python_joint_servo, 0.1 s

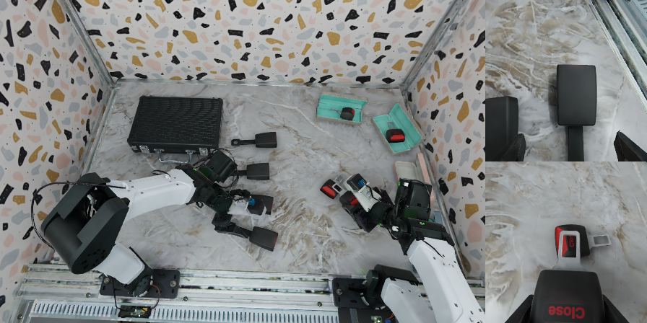R joints -8 48 22 -28 -26 -46, 229 -264 77, 59 36 -73, 67 -72 18, 51. L joints -40 90 45 -27 43 60, 158 27 64, -24 -67 -70, -95 29 5, 74. Camera -94 32 823, 51 2 -86, 5 -100 0
right.servo_j([-0.144, 0.836, 0.376, -0.484, -0.458, -0.801])
right.gripper.move(0.051)
left.servo_j([-0.691, 1.573, 0.789, -0.475, 0.747, 1.043])
left.gripper.move(0.074)

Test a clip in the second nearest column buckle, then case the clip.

right.servo_j([-0.166, 0.803, 0.362, -0.381, -0.282, -0.685])
right.gripper.move(0.010)
left.servo_j([-0.740, 1.529, 0.714, -0.370, 0.769, 0.991])
left.gripper.move(0.076)
